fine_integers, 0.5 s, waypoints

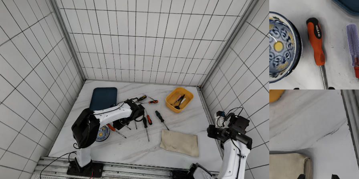R 224 -415 174, 55 -9 -83, -18 -98 -1, 30. L 245 155 110, 10 50 -86, 76 -59 -26, 32. Camera -107 21 857, 67 4 -74, 8 -100 2
22433,-41519,17376,29549,-2742,8942,2964,24494,15499,11033,-24377,-10986,-4265,3230

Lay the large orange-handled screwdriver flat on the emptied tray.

22680,-41601,17552,29487,-2663,9117,2994,24687,15603,10315,-24186,-11246,-4226,3278
